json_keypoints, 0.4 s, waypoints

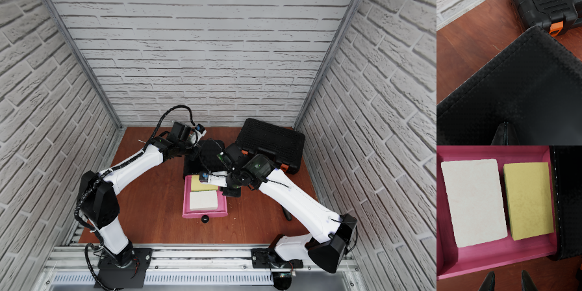R 207 -81 238, 23 37 -90, 97 -6 22, 21. L 412 27 201, 52 -44 -73, -65 -76 -1, 0. Camera -116 -56 882, 63 -1 -78, 0 -100 1
{"right": {"points": [179.2, -125.1, 346.2, 186.6, -79.8, 233.5, 226.4, -82.1, 242.5]}, "left": {"points": [348.9, 79.6, 288.1, 405.4, 19.1, 200.6, 418.3, 34.4, 200.7]}}

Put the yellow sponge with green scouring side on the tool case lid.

{"right": {"points": [199.2, -127.4, 350.1, 197.6, -74.7, 240.5, 236.9, -72.3, 248.4]}, "left": {"points": [346.8, 81.9, 275.4, 398.8, 25.8, 182.4, 411.6, 41.2, 182.4]}}
